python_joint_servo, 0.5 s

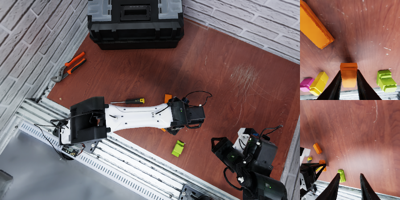R joints 8 63 43 -49 -13 27, 231 -238 107, 31 27 -91, -25 -90 -35, 44. L joints -56 123 95 -62 -1 -43, 228 -33 35, -1 1 -100, -23 -97 -1, 30. Camera 143 3 754, 20 10 -97, 44 -90 -1
right.servo_j([0.132, 1.105, 0.750, -0.857, -0.235, 0.465])
right.gripper.move(0.044)
left.servo_j([-0.983, 2.151, 1.664, -1.085, -0.018, -0.744])
left.gripper.move(0.030)

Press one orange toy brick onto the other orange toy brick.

left.servo_j([-0.885, 2.149, 1.771, -1.180, -0.011, -1.013])
left.gripper.move(0.000)
